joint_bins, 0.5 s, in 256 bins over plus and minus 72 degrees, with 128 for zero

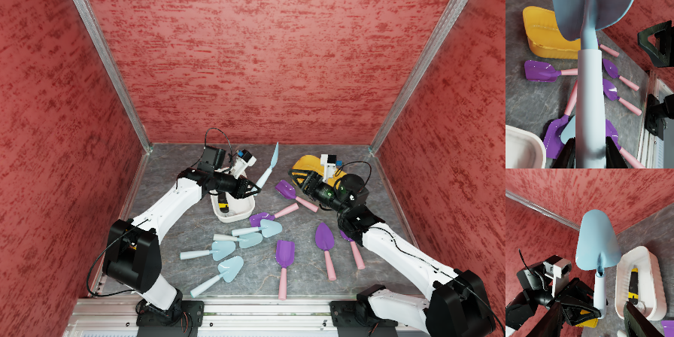R joints 24 69 43 21 -24 61, 337 -79 288, 67 74 -9, 30 -38 -87, 51. L joints -21 92 74 -30 47 4, 332 42 219, 16 -84 -51, -75 -44 50, 24. Camera -125 62 887, 63 -1 -78, 0 -100 2

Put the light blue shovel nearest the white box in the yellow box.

128 128 128 128 128 128 147 122 134 128 152 135 89 0
